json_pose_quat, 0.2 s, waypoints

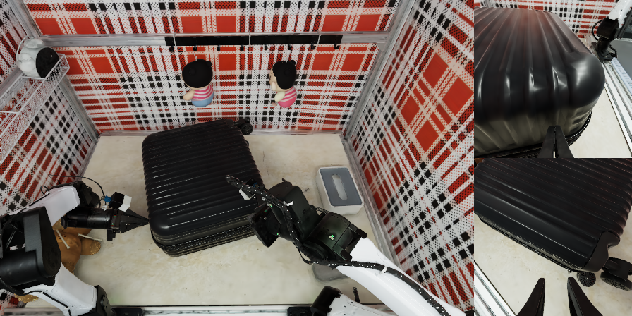R 199 -112 262, 54 48 -69, 70 -71 6, 26. L 233 205 169, 7 -94 -32, -99 -9 5, 0. Camera -122 -67 885, 64 0 -77, -1 -100 -1
{"right": {"position": [0.199, -0.112, 0.262], "rotation": [0.124, -0.847, -0.361, -0.371], "gripper": 0.026}, "left": {"position": [0.233, 0.205, 0.169], "rotation": [0.407, 0.611, -0.537, 0.415], "gripper": 0.000}}

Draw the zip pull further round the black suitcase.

{"right": {"position": [0.199, -0.114, 0.253], "rotation": [0.106, -0.853, -0.294, -0.418], "gripper": 0.027}}
